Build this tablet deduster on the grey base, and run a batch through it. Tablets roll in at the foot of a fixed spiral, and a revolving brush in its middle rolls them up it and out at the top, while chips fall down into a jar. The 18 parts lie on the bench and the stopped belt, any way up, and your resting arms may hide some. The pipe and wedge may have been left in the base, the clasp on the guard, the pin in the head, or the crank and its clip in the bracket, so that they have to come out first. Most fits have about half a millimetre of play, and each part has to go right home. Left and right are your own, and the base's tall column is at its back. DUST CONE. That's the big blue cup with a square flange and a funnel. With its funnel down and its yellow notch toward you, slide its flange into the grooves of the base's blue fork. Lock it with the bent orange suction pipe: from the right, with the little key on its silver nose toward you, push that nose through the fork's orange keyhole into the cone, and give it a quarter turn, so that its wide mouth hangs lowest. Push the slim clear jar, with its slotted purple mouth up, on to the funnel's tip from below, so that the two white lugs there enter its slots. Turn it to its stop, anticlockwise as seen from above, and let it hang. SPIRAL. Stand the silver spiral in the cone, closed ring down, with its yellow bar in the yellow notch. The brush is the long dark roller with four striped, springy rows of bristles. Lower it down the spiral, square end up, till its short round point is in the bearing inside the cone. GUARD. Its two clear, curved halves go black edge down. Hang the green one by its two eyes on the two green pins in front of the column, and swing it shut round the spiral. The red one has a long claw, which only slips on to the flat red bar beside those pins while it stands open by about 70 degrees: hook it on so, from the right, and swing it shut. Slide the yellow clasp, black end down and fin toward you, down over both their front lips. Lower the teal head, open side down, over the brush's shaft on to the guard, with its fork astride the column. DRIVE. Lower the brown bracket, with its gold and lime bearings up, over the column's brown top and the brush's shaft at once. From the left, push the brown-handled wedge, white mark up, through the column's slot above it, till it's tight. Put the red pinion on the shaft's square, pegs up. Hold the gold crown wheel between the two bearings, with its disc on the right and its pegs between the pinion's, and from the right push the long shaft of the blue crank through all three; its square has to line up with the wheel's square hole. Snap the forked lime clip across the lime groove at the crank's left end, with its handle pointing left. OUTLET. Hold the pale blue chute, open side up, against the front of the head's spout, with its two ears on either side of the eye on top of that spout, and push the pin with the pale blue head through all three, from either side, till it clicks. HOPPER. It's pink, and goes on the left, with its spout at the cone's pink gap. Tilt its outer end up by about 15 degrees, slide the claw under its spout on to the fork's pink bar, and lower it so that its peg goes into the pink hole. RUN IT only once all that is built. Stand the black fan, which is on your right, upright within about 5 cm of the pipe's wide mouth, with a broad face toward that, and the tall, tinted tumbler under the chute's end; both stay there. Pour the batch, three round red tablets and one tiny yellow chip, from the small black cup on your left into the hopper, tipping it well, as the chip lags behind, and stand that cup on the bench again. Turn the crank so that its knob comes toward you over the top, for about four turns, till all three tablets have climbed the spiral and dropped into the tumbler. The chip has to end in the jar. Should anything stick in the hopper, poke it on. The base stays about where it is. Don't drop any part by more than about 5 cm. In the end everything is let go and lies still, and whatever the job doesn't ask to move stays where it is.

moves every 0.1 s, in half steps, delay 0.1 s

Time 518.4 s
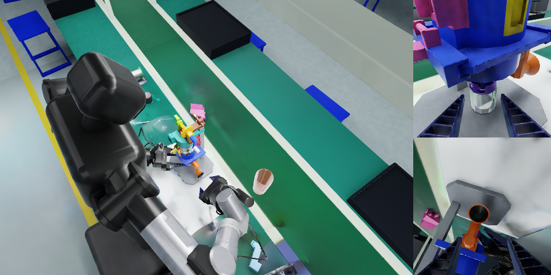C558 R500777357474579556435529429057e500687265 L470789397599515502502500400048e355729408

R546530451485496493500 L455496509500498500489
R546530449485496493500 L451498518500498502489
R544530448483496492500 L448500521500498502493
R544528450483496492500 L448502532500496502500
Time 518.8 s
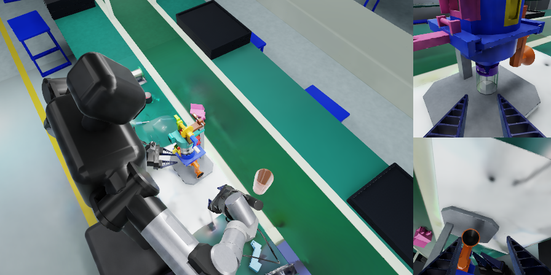C558 R509783347477586546439524424057e501686267 L460789400599516504504500400038e349725410

R544528450485494493500 L446508541499496504500
R544528450485494493500 L445508547499494504500
R525518471491498496500 L466504532e481484502
R525516471491498494500 L465508529499496504500
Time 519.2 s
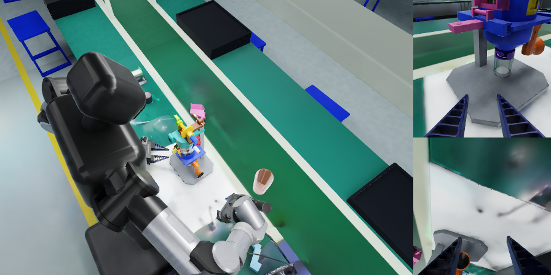C558 R516788338480591537442520421057e503686268 L451790407598518506507500400038e344721413

R532522458487496493500 L452508541499496504500
R540526447485496493500 L440510550501496504500
R525516471491498496500 L465508531
R522510466489500494500e507488504 L465508529499496504500
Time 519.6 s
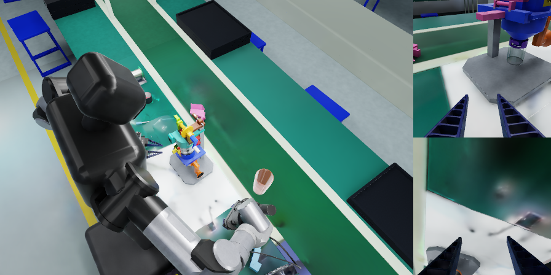C558 R522791331483594530445516418057e503686269 L443792414598520508509500400038e341717415

R527512453488498491500 L453506539499494504500
R532514437484498490500 L440512550501494506500
R520508465491500494500 L465508531
R518502463491500494500 L465506531499496504500
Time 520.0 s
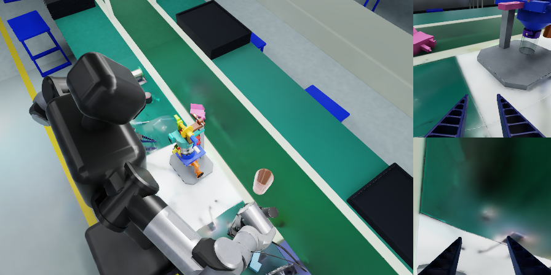C558 R527793322488597522446512417057e504683268 L434793421597523511512500401038e339714418

R524502446486500491500 L453506539
R527502432482502488500 L440512550501494504500
R514500464492500492500 L465508529e491490496
R514496464492500492500 L463508529499496504500e491490496
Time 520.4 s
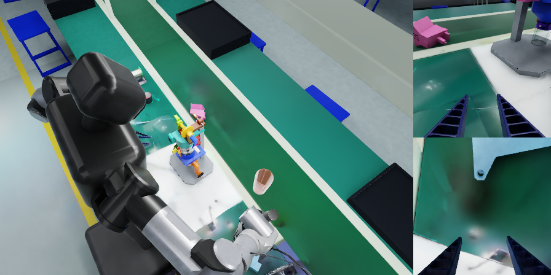C558 R532793312495599513446508416057e503680267 L426794428596525514515500401038e338712420

R521496449486500489500 L452508541499496504500
R528494437483500486500 L440510550501496506500
R514496464492500492500 L465506531
R516490467492500490500 L463506531501496504500
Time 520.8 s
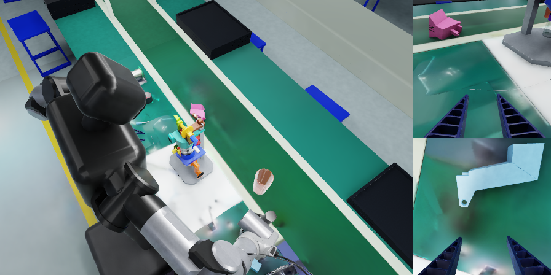C558 R537792301504600503447505415057e502676264 L416796436595527517517499402038e337710421

R523486452487502487500 L452506541500496502500
R527484440483502484500 L440510550501494504500
R514492466492500492500 L465508529
R513492468492500492500 L465506529501496504500
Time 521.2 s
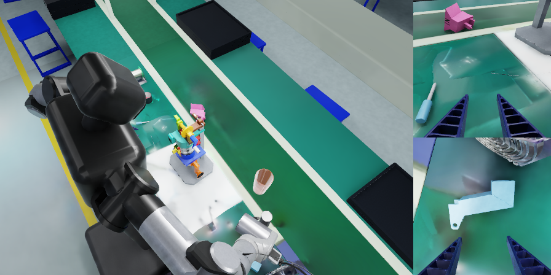C558 R542789292513599495446503416057e501672263 L407797443594529520521500402038e337709423

R523490452487502487500 L454506541499496504500
R527486442485500484500 L441510553501496506500
R513494468492500492500 L465506531
R508514483497500497500 L467506528500498502500
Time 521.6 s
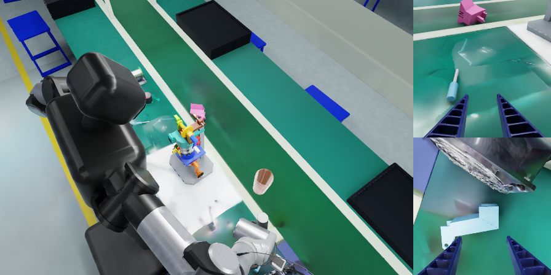C558 R547787284521597487446501416057e501671262 L399799450592532522523501403038e337709424

R509530488497500497500 L464506533500496502500
R508532483 L460510534501496504500e507510495
R507526487 L470506526
R504518491e506506510 L478502524
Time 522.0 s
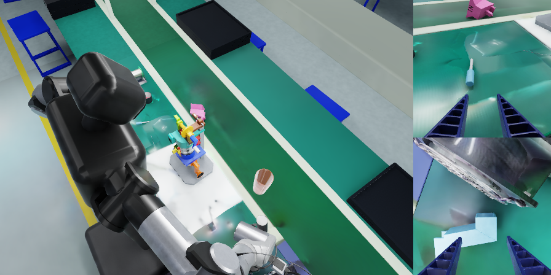C558 R549793282523596486446500416057e501673263 L391800456591533523525500403038e339711424

R499510496e507500508 L500506518502498502500
L512510511
L518504510
L514504511
